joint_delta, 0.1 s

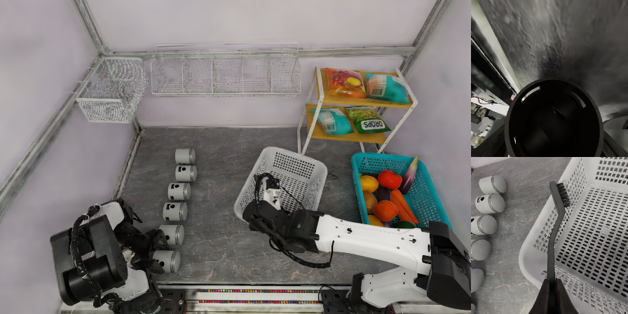R joints 66 81 57 -31 34 58, 226 -21 168, 70 22 -68, 5 -96 -26, 8. L joints 26 82 36 -70 23 -65, 114 286 47, -21 -54 -82, 97 2 -26, 74. Camera -120 39 852, 63 2 -78, 1 -100 -2

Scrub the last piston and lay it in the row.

R506512508501504506492 L499499499503499499499
